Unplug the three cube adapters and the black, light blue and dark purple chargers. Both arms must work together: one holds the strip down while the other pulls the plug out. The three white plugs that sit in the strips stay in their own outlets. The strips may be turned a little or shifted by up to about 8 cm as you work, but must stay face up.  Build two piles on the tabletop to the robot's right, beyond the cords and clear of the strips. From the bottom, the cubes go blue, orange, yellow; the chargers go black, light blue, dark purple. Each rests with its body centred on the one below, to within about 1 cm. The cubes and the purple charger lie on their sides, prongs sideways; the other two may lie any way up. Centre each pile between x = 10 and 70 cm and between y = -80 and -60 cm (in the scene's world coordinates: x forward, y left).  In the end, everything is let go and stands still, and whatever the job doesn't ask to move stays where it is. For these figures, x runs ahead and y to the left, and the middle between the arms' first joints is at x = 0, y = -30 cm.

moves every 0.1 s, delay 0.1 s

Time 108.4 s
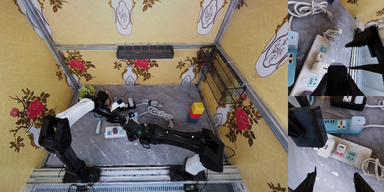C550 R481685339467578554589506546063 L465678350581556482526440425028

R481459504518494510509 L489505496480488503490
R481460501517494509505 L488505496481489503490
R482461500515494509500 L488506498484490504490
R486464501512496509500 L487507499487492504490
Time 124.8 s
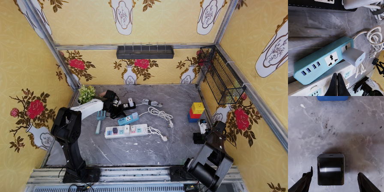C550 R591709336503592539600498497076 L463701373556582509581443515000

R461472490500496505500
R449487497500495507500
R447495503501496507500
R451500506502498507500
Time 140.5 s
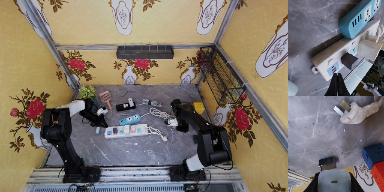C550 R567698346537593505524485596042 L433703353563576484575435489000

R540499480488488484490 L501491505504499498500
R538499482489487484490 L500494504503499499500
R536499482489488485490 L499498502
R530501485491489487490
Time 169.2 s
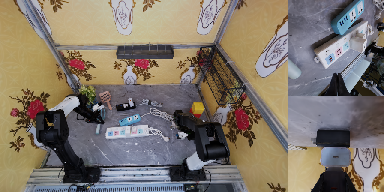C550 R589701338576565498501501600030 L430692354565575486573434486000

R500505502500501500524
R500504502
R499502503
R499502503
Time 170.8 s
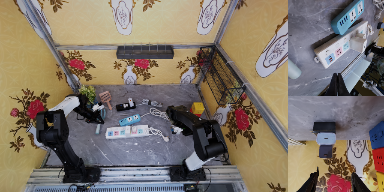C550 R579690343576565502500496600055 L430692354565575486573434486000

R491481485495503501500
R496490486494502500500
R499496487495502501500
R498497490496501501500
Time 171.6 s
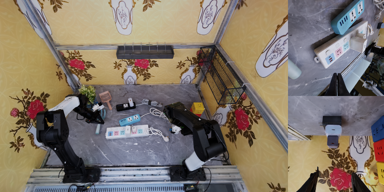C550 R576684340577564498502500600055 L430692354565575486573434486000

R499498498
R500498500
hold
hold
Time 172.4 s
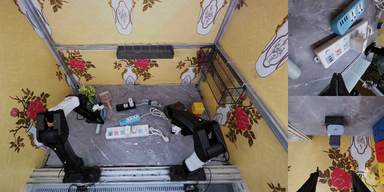C550 R575684339576565498502501600055 L430692354565575486573434486000

hold
hold
hold
hold
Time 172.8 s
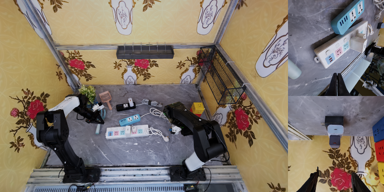C550 R575684339576565498502501600055 L430692354565575486573434486000

hold
hold
hold
hold
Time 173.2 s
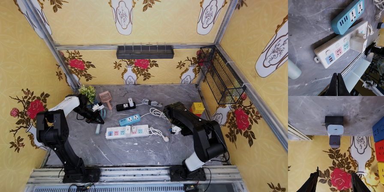C550 R575684339576565498502501600055 L430692354565575486573434486000

hold
hold
hold
hold
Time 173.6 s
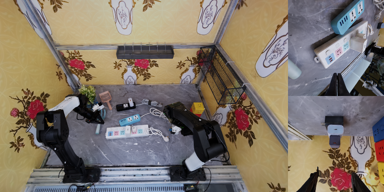C550 R575684339576565498502501600055 L430692354565575486573434486000

done
